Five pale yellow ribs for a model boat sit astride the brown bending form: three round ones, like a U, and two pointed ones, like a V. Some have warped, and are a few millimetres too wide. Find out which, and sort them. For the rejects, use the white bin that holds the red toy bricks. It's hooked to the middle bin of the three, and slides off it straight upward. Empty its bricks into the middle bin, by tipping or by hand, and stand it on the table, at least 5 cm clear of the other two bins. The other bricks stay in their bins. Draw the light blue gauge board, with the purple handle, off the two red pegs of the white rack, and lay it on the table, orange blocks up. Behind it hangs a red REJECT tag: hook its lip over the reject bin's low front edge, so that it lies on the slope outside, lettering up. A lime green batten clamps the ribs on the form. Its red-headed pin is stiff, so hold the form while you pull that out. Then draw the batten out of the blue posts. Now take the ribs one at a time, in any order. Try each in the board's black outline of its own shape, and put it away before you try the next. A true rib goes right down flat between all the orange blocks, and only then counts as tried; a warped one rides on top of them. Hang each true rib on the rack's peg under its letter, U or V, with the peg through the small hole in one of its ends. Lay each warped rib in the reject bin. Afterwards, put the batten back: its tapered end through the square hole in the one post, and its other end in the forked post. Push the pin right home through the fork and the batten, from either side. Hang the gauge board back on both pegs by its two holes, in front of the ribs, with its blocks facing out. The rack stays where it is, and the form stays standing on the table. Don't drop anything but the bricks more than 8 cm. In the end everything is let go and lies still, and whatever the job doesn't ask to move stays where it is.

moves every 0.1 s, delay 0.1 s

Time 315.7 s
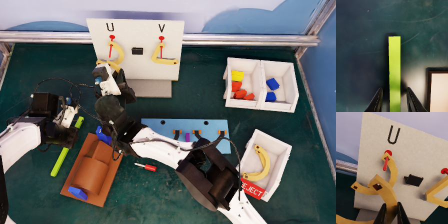C561 R469666378501502600596471500013 L427710342510594534596500472035

R501493502502500503490
R500494500
R499495499
R499496499
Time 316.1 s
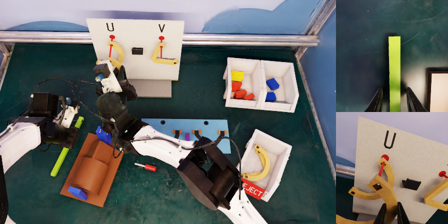C561 R470664379501500600596473499013 L427710342510594534596500472035

R499498499
R499498499
hold
hold
